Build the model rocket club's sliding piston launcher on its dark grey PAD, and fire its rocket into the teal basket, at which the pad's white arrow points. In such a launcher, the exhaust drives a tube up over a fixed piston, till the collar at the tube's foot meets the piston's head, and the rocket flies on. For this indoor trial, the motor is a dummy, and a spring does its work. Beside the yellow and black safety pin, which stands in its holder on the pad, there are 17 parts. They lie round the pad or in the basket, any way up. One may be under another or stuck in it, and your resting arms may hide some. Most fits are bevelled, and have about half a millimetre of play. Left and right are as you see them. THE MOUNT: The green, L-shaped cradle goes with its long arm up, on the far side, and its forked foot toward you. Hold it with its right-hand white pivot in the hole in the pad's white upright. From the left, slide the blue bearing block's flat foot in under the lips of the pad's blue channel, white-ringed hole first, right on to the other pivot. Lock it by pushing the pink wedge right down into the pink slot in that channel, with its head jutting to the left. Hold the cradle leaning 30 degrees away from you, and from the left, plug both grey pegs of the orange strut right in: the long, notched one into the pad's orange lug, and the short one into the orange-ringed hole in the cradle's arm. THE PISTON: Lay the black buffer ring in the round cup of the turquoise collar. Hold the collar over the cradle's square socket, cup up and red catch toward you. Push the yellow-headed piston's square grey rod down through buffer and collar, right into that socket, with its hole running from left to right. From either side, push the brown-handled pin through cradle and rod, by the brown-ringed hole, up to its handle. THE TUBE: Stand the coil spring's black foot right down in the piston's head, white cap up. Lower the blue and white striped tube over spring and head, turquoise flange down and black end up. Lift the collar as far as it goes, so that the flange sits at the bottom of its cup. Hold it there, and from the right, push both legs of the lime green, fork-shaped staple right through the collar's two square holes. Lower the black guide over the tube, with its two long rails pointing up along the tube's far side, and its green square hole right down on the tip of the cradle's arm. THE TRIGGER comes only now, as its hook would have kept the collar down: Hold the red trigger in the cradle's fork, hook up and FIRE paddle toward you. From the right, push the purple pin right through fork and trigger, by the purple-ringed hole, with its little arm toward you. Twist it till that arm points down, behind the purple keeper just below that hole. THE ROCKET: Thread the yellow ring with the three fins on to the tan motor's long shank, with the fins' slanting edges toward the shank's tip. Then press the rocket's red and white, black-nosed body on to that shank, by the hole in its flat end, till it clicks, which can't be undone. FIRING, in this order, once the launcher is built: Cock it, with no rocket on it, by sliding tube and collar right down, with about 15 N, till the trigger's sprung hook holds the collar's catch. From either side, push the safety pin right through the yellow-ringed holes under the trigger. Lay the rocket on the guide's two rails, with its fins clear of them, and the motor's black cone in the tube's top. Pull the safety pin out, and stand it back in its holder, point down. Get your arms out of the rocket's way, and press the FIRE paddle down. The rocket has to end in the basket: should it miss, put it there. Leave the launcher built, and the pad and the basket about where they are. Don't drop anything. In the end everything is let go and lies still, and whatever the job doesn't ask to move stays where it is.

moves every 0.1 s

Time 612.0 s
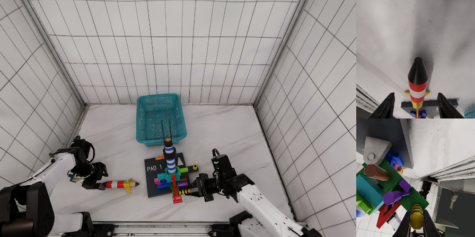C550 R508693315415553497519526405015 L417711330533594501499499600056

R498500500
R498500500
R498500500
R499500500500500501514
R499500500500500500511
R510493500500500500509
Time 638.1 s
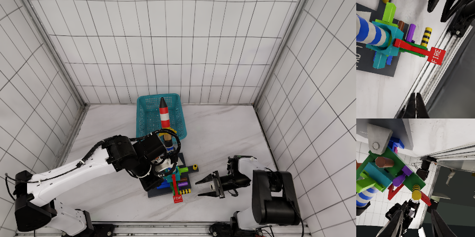C550 R519690317404524487520526405039 L483672313532594493549477416000

L488512494500502508500
L488511495500501508500
L488511494500501508500
L487511494500501508500
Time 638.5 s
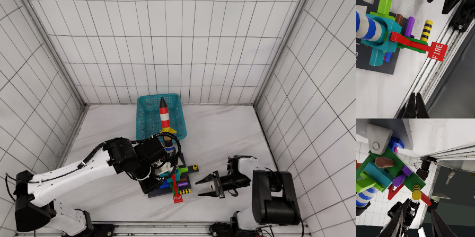C550 R519690317404524487520526405039 L482674312529595491548478415000

L488509496500501507500
L490507498500500506500
L492505499500500505500
L492505499500500505500
L492505500500500505500
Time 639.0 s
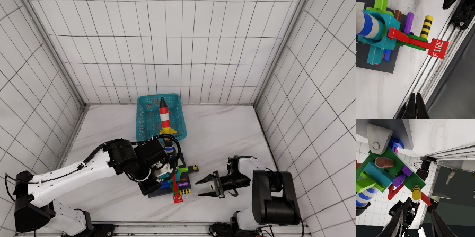C550 R519690317404524487520526405039 L481675311528596491547478414000

L492505500500499505500
L493505500500499505500
L495504500500499504500
L497503500
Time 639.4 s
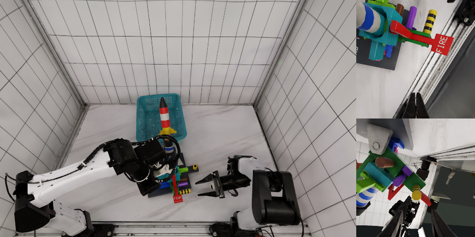C550 R519690317404524487520526406039 L479676311524597491548480414000

L499502500
hold
L501502500
L502502500
L502502500
L502501500
hold
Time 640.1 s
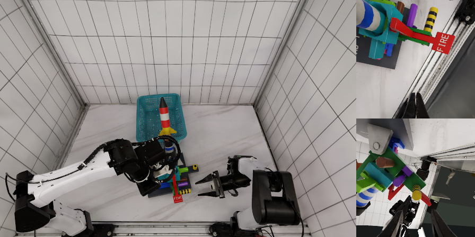C550 R519690317404524487520526406039 L479676311523597492548481414000

hold
hold
hold
hold
R492503500499500502500
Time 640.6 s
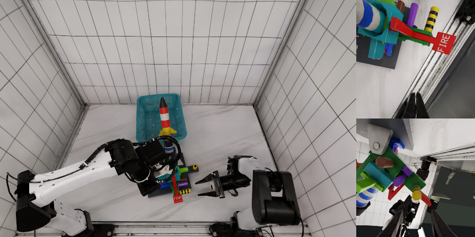C550 R519690317404524487520526406039 L479676311523597491548481415000

R485505499499499503500
R481507498498499504500
R485505498499500503500
R488502501500502503500
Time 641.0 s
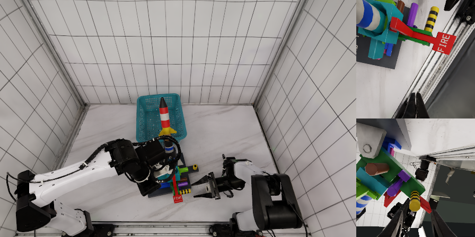C550 R515693316404522485521525405039 L479676311523597491548481415000

R489500502
R488500500
R488500501
R491500502
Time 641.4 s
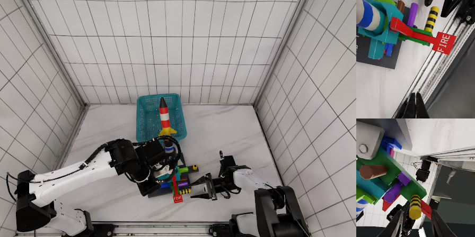C550 R512693316403522486519525405039 L479676311523597491548481415000

R491500502
R491500502
R491499500
R494498501
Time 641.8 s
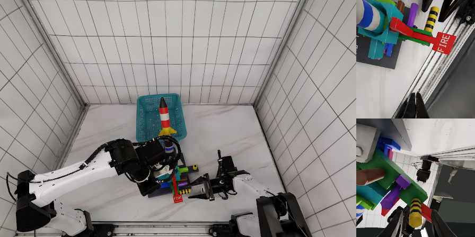C550 R510694316403521486519523404039 L479676311523597491548481415000

R496498502
R498499501
R498500499
R499500497
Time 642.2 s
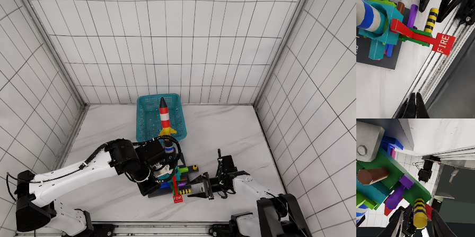C550 R509693317403521487518523404039 L479676311523597491548481415000

R499500497
R499500497
hold
hold
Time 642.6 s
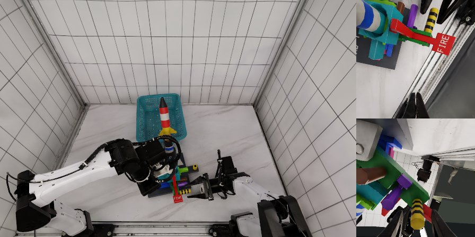C550 R509693316403521487518525405039 L479676311523597491548481415000

hold
hold
R500500500500500500468
R500500500500500500468
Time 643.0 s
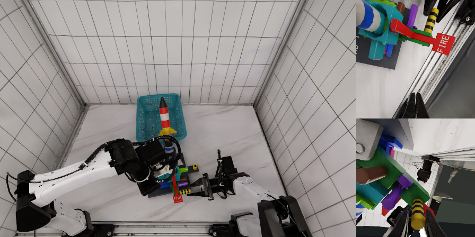C550 R509693316403521487518525405019 L479676311523597491548481415000

R500500500500500500484
R500500500500500500492
R500500500500500500492
R500500500500500500492
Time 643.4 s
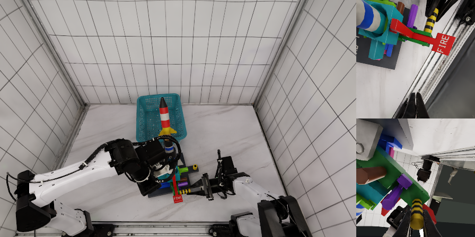C550 R509693316403521487518525405015 L479676311523597491548481415000

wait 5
R500500501
R506500502
R511500503
R510500503
R512500501
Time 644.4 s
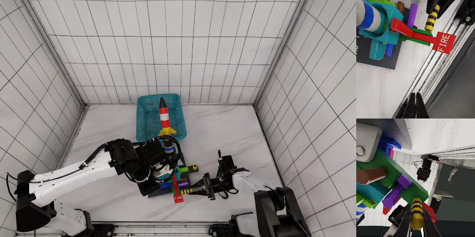C550 R511694316403520486519524405015 L479676311523597491548481415000

R512499502
R513499502
R510499502
R509499502
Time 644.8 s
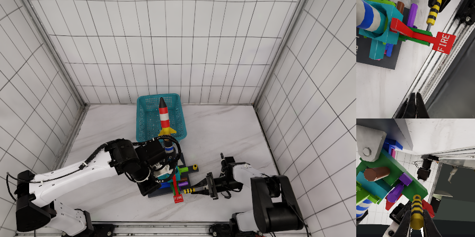C550 R514694317403519486518524405015 L479676311523597491548481415000

R509499502
R511499502
R511499501500500499490
R508498501
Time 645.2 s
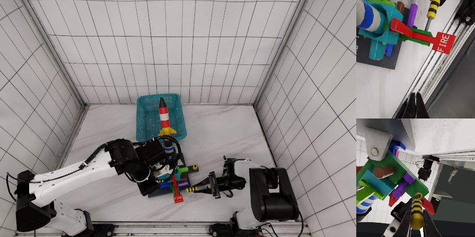C550 R516694318403519488517527405015 L479676311523597491548481415000

R505498498
R503499496498498498490
R503500497497499498490
R503501498496499498490
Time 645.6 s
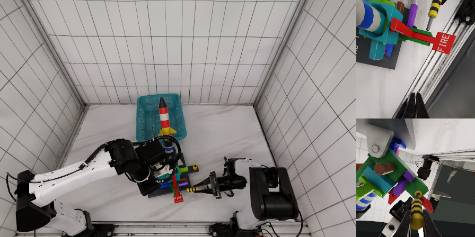C550 R517693318403519487518528406015 L479676311523597491548481415000

R503501499496499498490
R502501499497499498490
R501501498
hold
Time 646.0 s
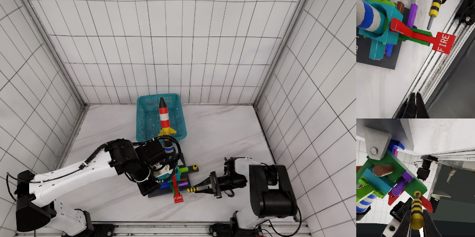C550 R517693318403520486519526405015 L479676311523597491548481415000

hold
hold
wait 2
R507501508506498496490
R514503515512495492490
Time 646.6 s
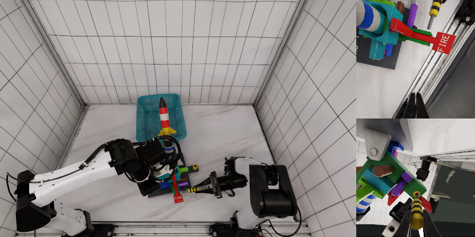C550 R518693318403521486520526405015 L479676311523597491548481415000

R517504515516490489490
R515507508515485488490
R510510497513481487490
R508511493511480486490
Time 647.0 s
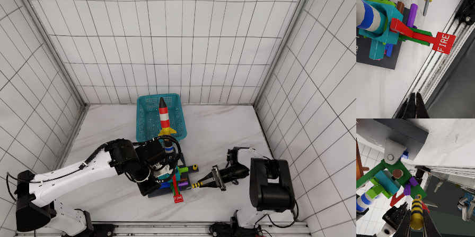C550 R523694324409536480534539415015 L479676311523597491548481415000

R506511491510479485490
R504511491510479484490
R504511493510479484490
R505510494510480484490
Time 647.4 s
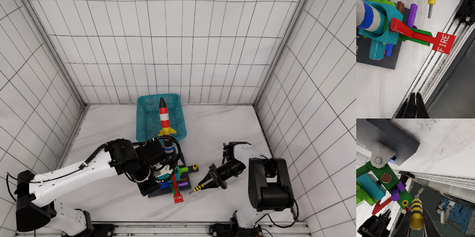C550 R523697322421551467556541428015 L479676311523597491548481415000

R505509497511481484490
R505508499512481484490
R504506501514482483490
R504505504515482484490
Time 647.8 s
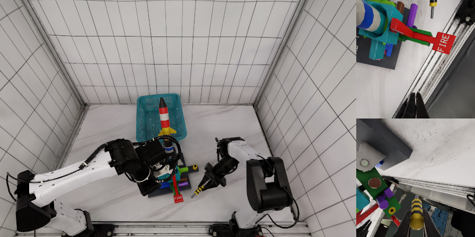C550 R524699321437566459575537445015 L479676311523597491548481415000

R503503507517484484490
R503503511517485484490
R502501514519486484490
R501500518520487484490
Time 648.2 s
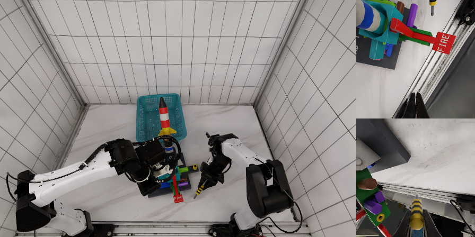C550 R524700322455580460588532465015 L479676311523597491548481415000

R500497521522488485490
R499495523523489486490
R497492526524490487490
R495490528525491488490
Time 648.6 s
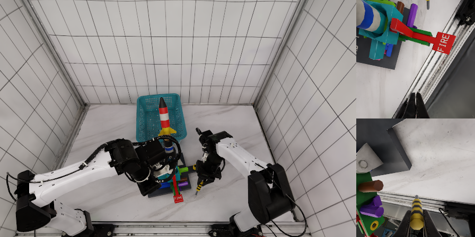C550 R523698326472591470596524484015 L479676311523597491548481415000

R494487531526491489490
R493485533527492489490
R492481536528492491490
R490478538529492492490
